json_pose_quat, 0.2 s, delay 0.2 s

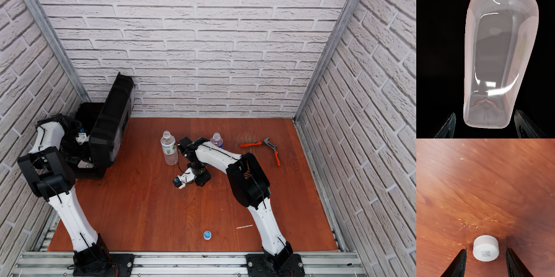R 331 -26 25, 0 -1 -100, 86 51 -1, 46. L 397 496 77, 2 -1 -100, -1 -100 1, 69. Camera -131 -51 893, 63 -1 -78, 0 -100 2
{"right": {"position": [0.331, -0.026, 0.025], "rotation": [0.002, 0.494, 0.869, -0.004], "gripper": 0.046}, "left": {"position": [0.397, 0.496, 0.077], "rotation": [0.003, 1.000, -0.007, 0.008], "gripper": 0.069}}

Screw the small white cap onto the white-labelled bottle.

{"right": {"position": [0.331, -0.025, 0.017], "rotation": [-0.004, 0.497, 0.867, -0.004]}, "left": {"position": [0.368, 0.489, 0.135], "rotation": [-0.001, 0.992, -0.043, 0.120]}}
